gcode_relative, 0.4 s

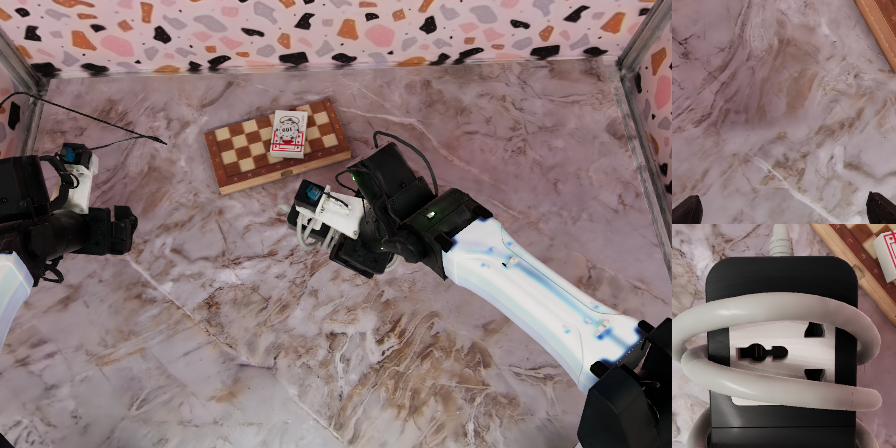R 348 -19 141, 32 42 -85, 90 -41 13, 66. L 391 351 122, 55 -7 -84, -12 -99 1, 90. Camera 26 -2 877, 42 0 -91, -3 -100 -1

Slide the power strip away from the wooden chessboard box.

T1 G91 G1 X7.3 Y-45.7 Z-1.6 A-2.1 B-1.3 C1.2 S39.7
T2 G91 G1 X0.0 Y0.0 Z0.0 A0.0 B0.0 C0.0 S91.6
